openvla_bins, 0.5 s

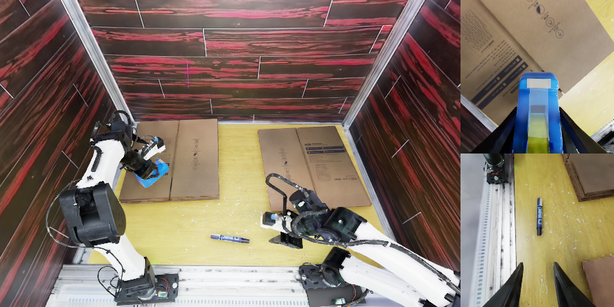R 138 260 734, -62 41 66, 12 -79 61, 43. L -301 66 868, 25 40 88, 76 48 -43, 56. Camera 874, -1 -61 -79

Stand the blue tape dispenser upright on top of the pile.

128 128 128 128 128 128 125 144 85 162 127 129 128 111
